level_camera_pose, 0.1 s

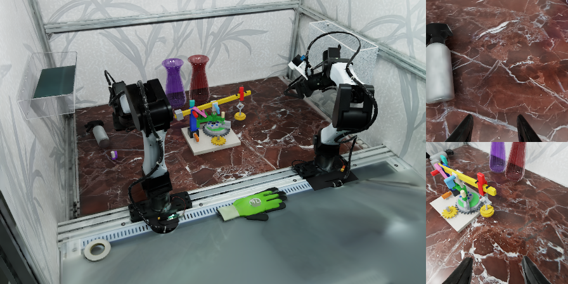R 293 640 1198, -76 50 42, 48 0 88, 51. L -328 754 1121, -20 74 64, 96 3 26, 46. Camera 861, 0 60 80, 100 0 0
R573660549424550542548500588051 L418688530480574564596503526046

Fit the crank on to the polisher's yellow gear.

R573660549424550542548500588052 L414688525483571569597502523046
